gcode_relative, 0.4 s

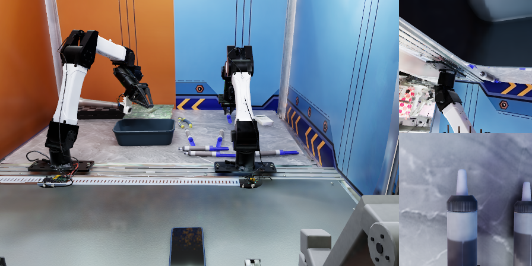R 553 -287 46, 40 3 -91, 3 -100 -2, 18. L 266 50 160, -41 -65 -64, 90 -41 -17, 24. Camera -976 -165 491, 94 1 -34, 1 -100 0

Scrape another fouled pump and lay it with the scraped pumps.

T1 G91 G1 X-0.2 Y-0.1 Z-5.2 A-0.1 B0.0 C0.2 S0.0
T2 G91 G1 X0.3 Y1.4 Z-0.8 A0.0 B0.0 C0.2 S0.0
